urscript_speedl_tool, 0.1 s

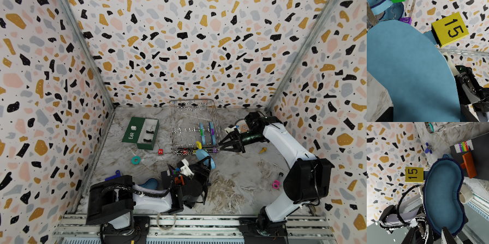R 184 624 385, -92 38 -13, 40 86 -30, 27. L 120 667 323, 50 6 86, -5 -99 10, 63. Camera 870, 1 77 64, 100 -2 0

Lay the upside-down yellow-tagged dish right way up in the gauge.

speedl(in_tool([0.029, -0.039, 0.140, 0.00, 0.00, 0.00]), a=5) # right
rq_move(184) # right
speedl(in_tool([0.000, 0.000, 0.000, 0.00, 0.00, 0.00]), a=5) # left
rq_move(132) # left
